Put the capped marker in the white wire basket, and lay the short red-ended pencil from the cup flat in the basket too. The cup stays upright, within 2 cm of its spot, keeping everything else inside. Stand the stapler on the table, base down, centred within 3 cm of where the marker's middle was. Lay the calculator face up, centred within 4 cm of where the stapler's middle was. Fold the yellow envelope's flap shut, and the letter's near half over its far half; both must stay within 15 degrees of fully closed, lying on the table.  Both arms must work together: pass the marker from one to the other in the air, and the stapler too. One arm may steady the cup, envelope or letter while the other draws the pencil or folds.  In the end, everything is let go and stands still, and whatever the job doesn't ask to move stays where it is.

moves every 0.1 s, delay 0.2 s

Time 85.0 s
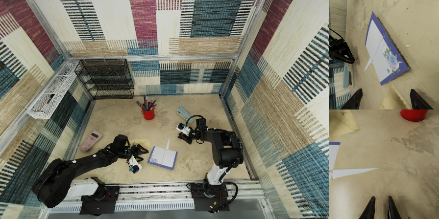C551 R520720367426561529537501593017 L466714330579560513447577464069

R499512505502500499500 L507507502502499498500
R499517504 L509511501
R500519502 L511512502502498499500
R500518499 L514506502502498499500
R501517497499501499500 L516501502502498499500
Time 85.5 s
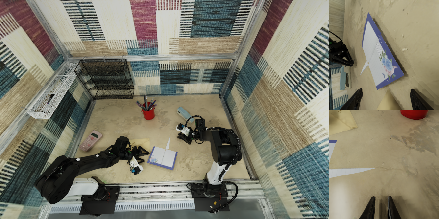C551 R519723368426561529537500593017 L468718329579560512447576463069

R501512497 L518498502502498498500
R502507498 L518498501
R502507496 L516499500
R502508496 L515499500
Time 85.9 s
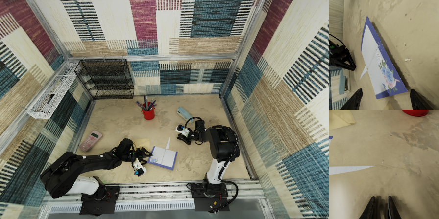C551 R519726368426560530536499593017 L473720327579560512448577464069

R502508496 L513498502499497501500
R502508495498501499500 L512496504498498502500
R503508495498501498500 L512487510499497502500
R503508495497501498500 L513478513500497502500
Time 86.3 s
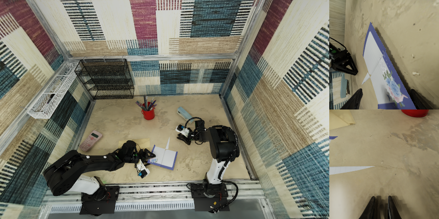C551 R519725368426560530536498593017 L477720326580559512448578464069

R503507495496501498500 L515467518502496500500
R503507495496501498500 L515460521504496499500
R503507495496501498500 L514458525505496498500
R503507496496501498500 L513460527505496498500
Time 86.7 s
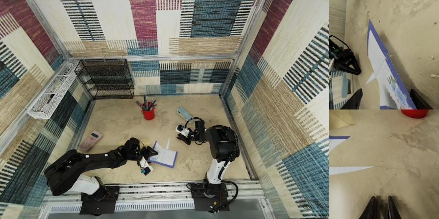C551 R519725368425559531536497593017 L481715329578560514448577463069

R503507495496501498500 L511464529504496499500
R502507496497501498500 L508467532504496499500
R502506496497501499500 L508474536504496499500
R502505496497501499500 L507481539504495500500
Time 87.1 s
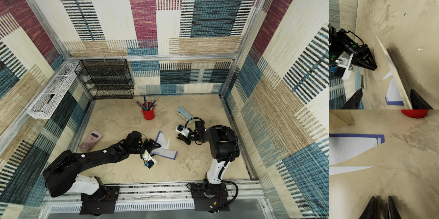C551 R519725368425559531536497593017 L487703336580557519451580465069

R502505496497501499500 L508489540505496500500
R502505496 L509491542506496500500
R502505496 L509493543506497499500
R502505496 L510491543507497499500
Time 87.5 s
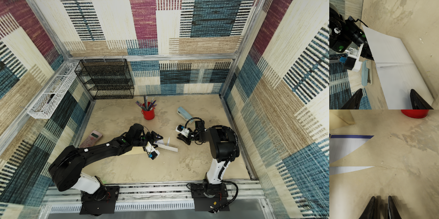C551 R519725368425559531536497593017 L490700348579557524453581464069

R506495495496502499500 L509490537507498498500
R511485494494503499500 L509489531508499498500
R531467502493513499508 L508493536507500497500
R547448512496522500508 L509499544507500497500
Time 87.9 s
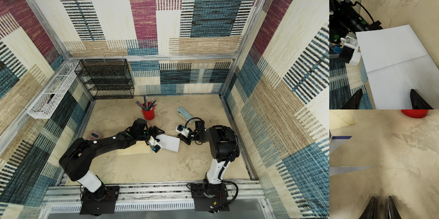C551 R519726368426560530537499593017 L492701357578557527453581464069

R554431524502530500525 L508513550507501497500
R549417533509532502521 L507524548506502497500
R537411533514532502540 L507527535505503497500
R529410530516532502534 L507523526505503497500
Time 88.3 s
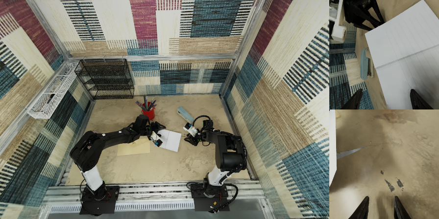C551 R535720365438570537559510580040 L493707369576557530454581464069

R519420525517525503533 L508511517506503496500
R513427525518518503517 L509503514507503495500
R506440524517509503508 L506504511505502497500
R501448524517504503500 L503508508503502498500
